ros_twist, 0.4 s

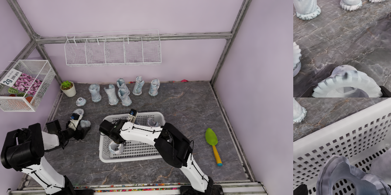R 324 19 96, 67 -28 -69, -42 -90 -5, 88. L 376 323 34, 73 -46 -51, -54 -84 -1, 69. Camera -116 -50 876, 64 -1 -77, -3 -100 -1

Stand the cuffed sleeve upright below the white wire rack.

right_twist: {linear: {x: -0.002, y: -0.003, z: -0.002}, angular: {x: 0.00, y: 0.00, z: 0.01}}
right_gripper: {position: 0.085}
left_twist: {linear: {x: 0.000, y: 0.000, z: 0.000}, angular: {x: 0.00, y: 0.00, z: 0.00}}
left_gripper: {position: 0.028}
